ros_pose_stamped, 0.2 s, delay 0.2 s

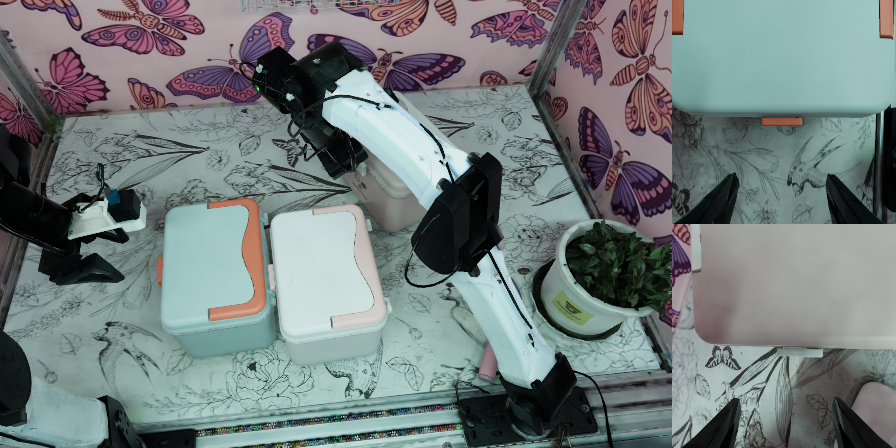R 422 -61 179, 40 -26 -88, -87 -41 -27, 63. L 245 285 185, 1 -47 -88, -100 -6 2, 63. Camera -128 5 782, 55 -6 -83, -10 -99 0
right_pose: {position: {x: 0.4221, y: -0.0609, z: 0.1793}, orientation: {x: -0.802, y: 0.544, z: -0.246, w: 0.005}}
right_gripper: {position: 0.0634}
left_pose: {position: {x: 0.2452, y: 0.2854, z: 0.1854}, orientation: {x: 0.708, y: -0.664, z: 0.170, w: 0.172}}
left_gripper: {position: 0.0629}

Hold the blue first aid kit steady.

right_pose: {position: {x: 0.4236, y: -0.0660, z: 0.1542}, orientation: {x: -0.823, y: 0.530, z: -0.204, w: -0.018}}
right_gripper: {position: 0.0625}
left_pose: {position: {x: 0.2568, y: 0.2701, z: 0.1544}, orientation: {x: 0.717, y: -0.668, z: 0.151, w: 0.131}}
left_gripper: {position: 0.0621}
